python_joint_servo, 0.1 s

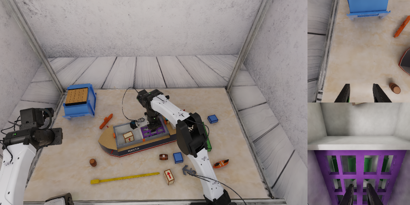R joints 34 135 122 -77 0 -72, 383 -50 67, 0 0 -100, 96 26 0, 22. L joints 14 62 60 -56 0 8, 263 372 200, 53 13 -84, 12 -99 -8, 33. Camera -136 -49 865, 66 -1 -75, -2 -100 -1
right.servo_j([0.598, 2.355, 2.135, -1.352, 0.003, -1.254])
right.gripper.move(0.022)
left.servo_j([0.240, 1.076, 1.051, -0.973, -0.001, 0.143])
left.gripper.move(0.033)

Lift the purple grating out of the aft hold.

right.servo_j([0.597, 2.348, 2.093, -1.313, 0.001, -1.255])
right.gripper.move(0.023)
left.gripper.move(0.034)
